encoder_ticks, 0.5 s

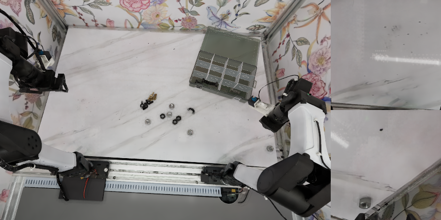R joints -27 84 61 -62 12 -73, 217 -453 109, -2 -22 -98, 71 -69 14, 40. L joints 19 98 96 -89 0 14, 280 403 198, -1 0 -100, 10 -100 0, 95. Camera 30 -35 792, 31 1 -95, 5 -100 0
1743,2999,2744,1344,2190,1214,40,2269,3161,3146,1031,2047,2205,95

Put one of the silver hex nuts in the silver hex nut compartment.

1540,2922,2598,1432,2222,1164,41,2269,3161,3146,1031,2047,2205,95
